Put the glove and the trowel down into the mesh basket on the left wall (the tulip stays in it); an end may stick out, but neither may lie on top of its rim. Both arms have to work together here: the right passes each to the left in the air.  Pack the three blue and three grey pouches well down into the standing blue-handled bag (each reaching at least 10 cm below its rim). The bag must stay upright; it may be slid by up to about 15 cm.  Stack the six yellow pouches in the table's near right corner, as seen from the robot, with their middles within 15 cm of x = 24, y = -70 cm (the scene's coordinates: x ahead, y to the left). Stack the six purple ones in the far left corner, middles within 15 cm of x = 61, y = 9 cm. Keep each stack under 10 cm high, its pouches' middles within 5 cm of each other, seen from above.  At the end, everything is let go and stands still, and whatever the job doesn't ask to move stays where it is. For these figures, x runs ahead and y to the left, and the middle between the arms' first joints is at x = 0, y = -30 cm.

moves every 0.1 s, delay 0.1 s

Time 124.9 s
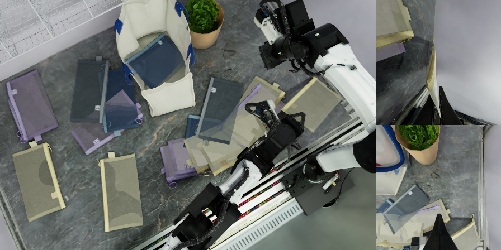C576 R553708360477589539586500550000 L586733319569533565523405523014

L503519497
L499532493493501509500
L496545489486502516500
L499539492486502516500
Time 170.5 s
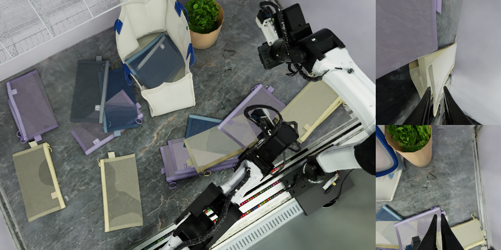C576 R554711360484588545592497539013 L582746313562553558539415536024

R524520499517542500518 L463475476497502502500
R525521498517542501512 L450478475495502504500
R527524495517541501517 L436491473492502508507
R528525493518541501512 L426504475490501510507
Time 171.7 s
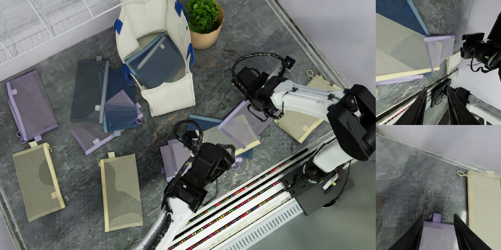C576 R571744350546569556578499437055 L526727290554567551549426546036

R513518495507508498500 L452513481494495505500
R510515497505504497500 L473517486494498504500
R512516494502502494500 L491522489493500503500
R515517492499501492500 L495523490492501503500
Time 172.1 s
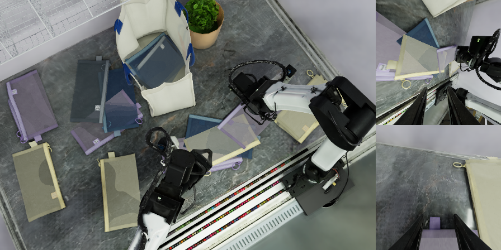C576 R572751350549568555571506430055 L512724287549568554548427548036

R515512491499501491500 L495522491493500502500
R514510490498501493500 L495522492493500502500
R513510489497501494500 L496520493494500502500
R513510488496501495500 L497514496496500502500
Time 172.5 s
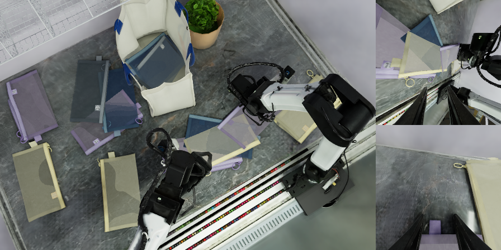C576 R573752350551564557571505430055 L512727285549570551550429550036

R513510488496501495500 L497507499
R513510488496501495500 L498502501
R512510488495501496500 L498501501
R509509489495501497500
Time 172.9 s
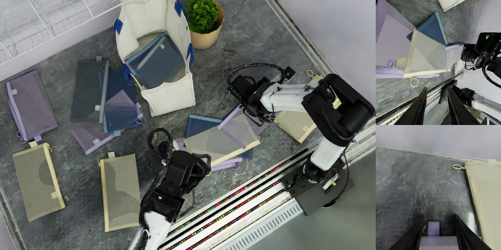C576 R574752350553562558571505430055 L511730284549572549551431552036

R506508490495500498500
R504508491495500499500
R504508491495500500500
R504508492494500500500
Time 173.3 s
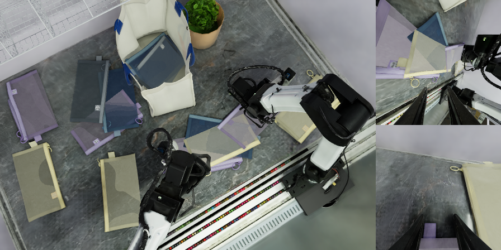C576 R575752350554560558571503430055 L511730284548572549551431552036

R503508492494500500500
R503508492494500501500
R503508492494500501500
R503508492494500501500
R503508492494500500500
R503508492494500500500
R502508492494500501500
R502508492494500501500
R502508492494500501500
R500507484494502500500
R497506475494504500500
R492506471494504500500
R487505471494503501500
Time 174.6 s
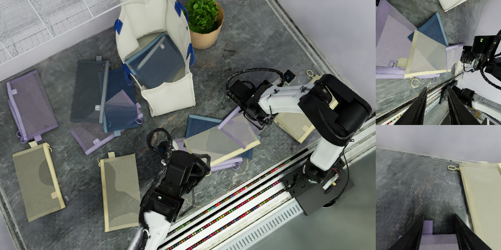C576 R575752347556559558571501429055 L511730284548572549551431552036

R483504473494503503500
R481504472494503503500
R476504471493503504500
R473505469491502505500
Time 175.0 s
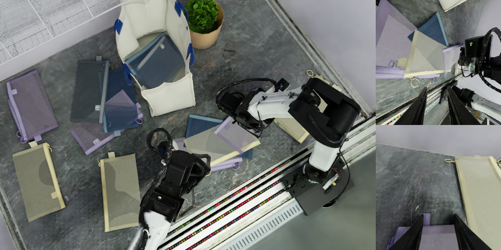C576 R570752340557559557570501429055 L511730284548572549551431552036

R470504472490501507500
R467504475489499510500
R476504482491500508500
R484504488493500506500
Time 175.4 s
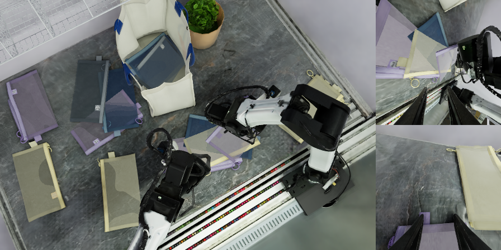C576 R562752334554564555571500430055 L511730284548572549551431552036

R494492493493500503500
R500480495492500500500
R502469497493499500500
R504460500495499500500
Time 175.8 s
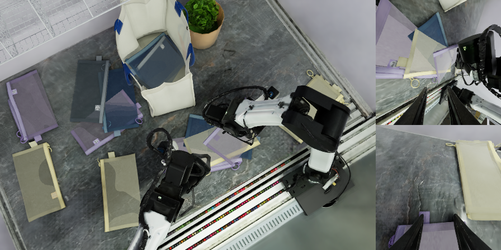C576 R561752331553568551570498429055 L511730284548572549551431552037

R501454507498496500500
R498453512499494500500
R495454515498484502495
R494453516496474504495
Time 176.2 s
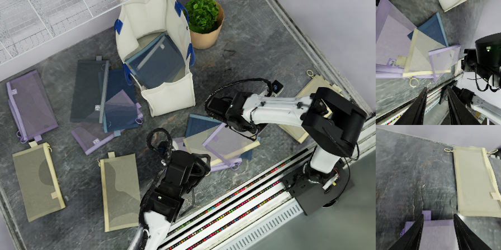C576 R560743332550572548571497430054 L511730284548572549550431552037

R495457514495465504492
R496464512494460503492
R494476509493457501492
R491482508493456500492
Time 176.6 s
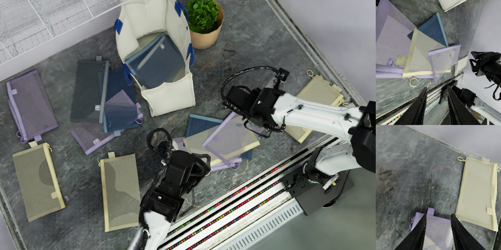C576 R561734334531579554588498452044 L511730284548572549550431552037

R488486506494454501492
R487486505496454502492
R486486504497453503492
R486485504498453503492
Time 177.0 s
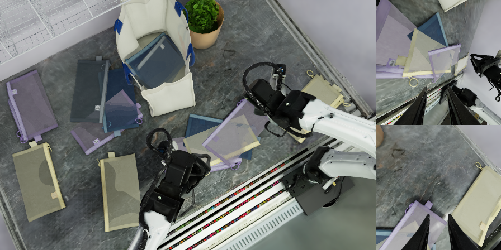C576 R562734333509586551599496489032 L511730284548572549550431552037

R486484503499453504492
R486484502500453505492
R491483507503458504492
R497482512506463502492
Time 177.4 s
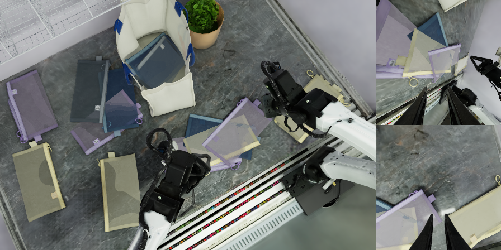C576 R562734332488590541596501527021 L511730284548572549550431552037

R497482512508473501492
R494482510509481502493
R491482508510487502494
R492482509509491503495
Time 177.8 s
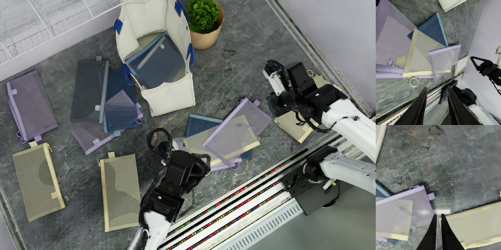C576 R563734333480591535588502547009 L511730284548572549550431552037

R493482510509494503495
R494482511509496503500
R495483510509498503500
R496486509507499502500
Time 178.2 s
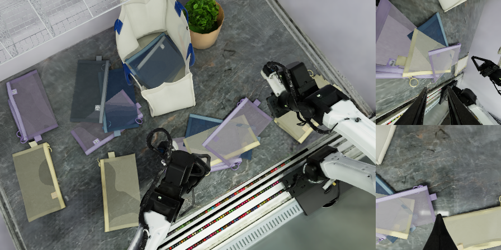C576 R562732333476590537586501552000 L511730284548572549550431552037

R498491507504500501500
R499495505
R500497504
R500499502
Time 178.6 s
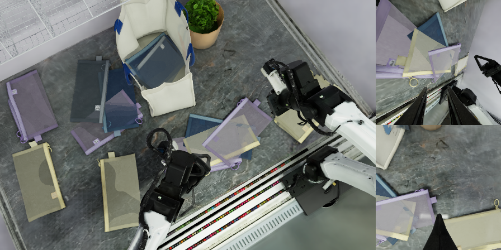C576 R561730335474588541585500553000 L511730284548572549550431552037

hold
hold
hold
hold
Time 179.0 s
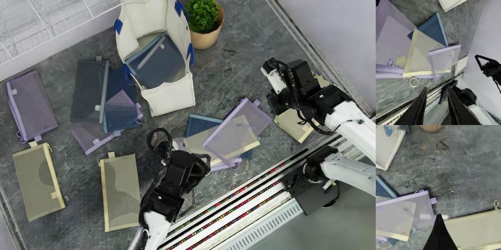C576 R560729335474587541585500553000 L511730284548572549550431552037

hold
hold
R502509491491498494500 L507492508509499492500
R503517483482496487500 L515484516518498485500
R501521480477495483500 L515484515521497482500
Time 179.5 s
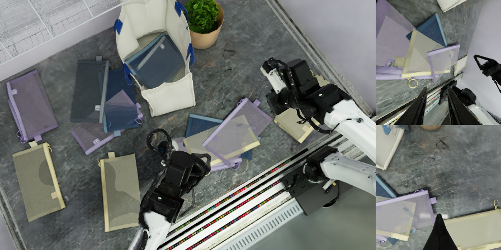C576 R560730335476589538585500553000 L512730284550570552549428550037

R500522477475494482500 L516479513522498481500
R501521477476494483500 L513491506516499484500
R501520477476494483500 L510506498509499488500
R499522478477494483500 L508506497505500491500
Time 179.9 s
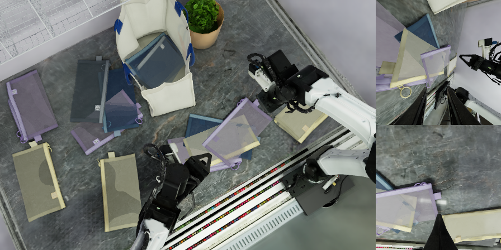C576 R558736333490598516582499558000 L513732285555555562538417540037

R497523479477493484500 L508497499504501493500
R497526482481494487500 L510486504505501494500
R497528485485495489500 L509485504504501495500
R500526487490497493500 L508490502502501496500
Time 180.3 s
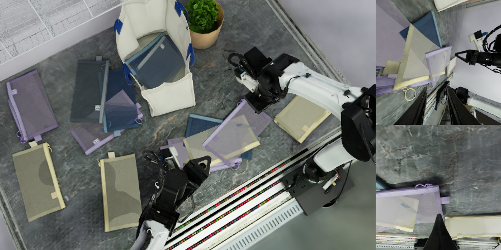C576 R554744331503600498578499563000 L513735284557552564535415538037

R502523490494498496500 L507491501501501497500
R504518491496499498500 L507492501501501497500
R506518490496499498500 L505494501
R510519484494499496500 L503494502
